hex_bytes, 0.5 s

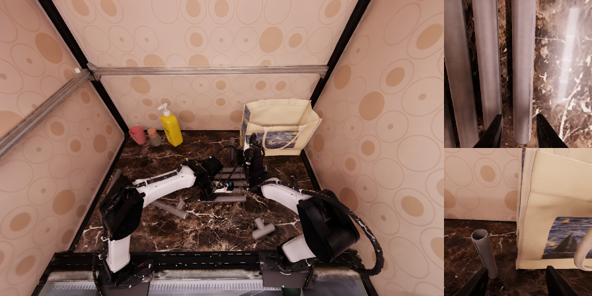R 121 602 502, 0 26 97, 100 -4 2, 62. L -41 738 323, 22 97 5, 3 4 -100, 37. Camera 795, 0 77 64, 100 -1 0

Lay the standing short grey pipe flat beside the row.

4E36378B385F9167E459B5D38125E278D7B69D47D5
